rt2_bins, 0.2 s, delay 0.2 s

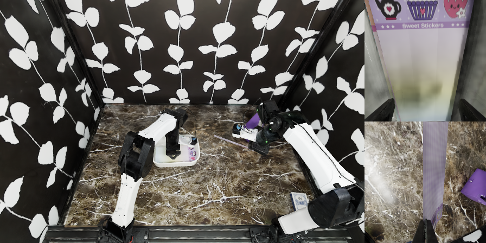R 295 -216 213, 20 15 -97, 91 -41 13, 2. L 372 116 54, -6 1 -100, -100 -5 6, 79. Camera -119 87 878, 64 -2 -77, -1 -100 2

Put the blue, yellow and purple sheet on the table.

0 128 128 128 128 128 128 255 126 128 123 128 130 129 13
